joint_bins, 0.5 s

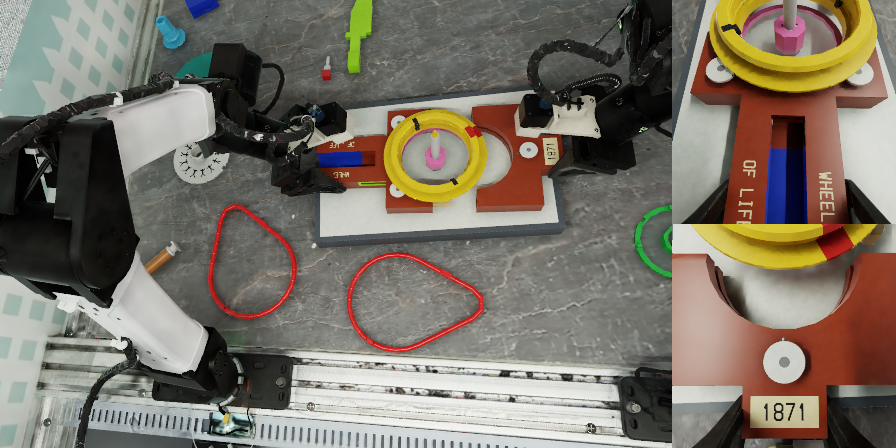R joints 12 108 66 -43 -32 -78, 319 -145 47, -3 53 -85, 100 3 -1, 50. L joints -6 106 58 -35 46 81, 313 156 48, 2 -71 -70, -100 -2 -1, 72. Camera -1 3 712, 31 21 -93, 7 -98 -20

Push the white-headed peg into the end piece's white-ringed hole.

134 129 129 131 129 135 28 128 128 128 128 128 128 85
